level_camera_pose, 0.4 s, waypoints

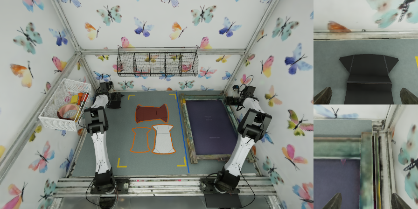R 576 783 676, -2 74 67, 100 1 2, 67. L -355 809 749, 1 72 69, 100 0 -1, 92. Camera 870, 0 78 63, 100 0 0
R644696419498574567600501502067 L411702437501572569600500499092

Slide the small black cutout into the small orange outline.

R644696419498574567600500503067 L412705438501572569600500499094
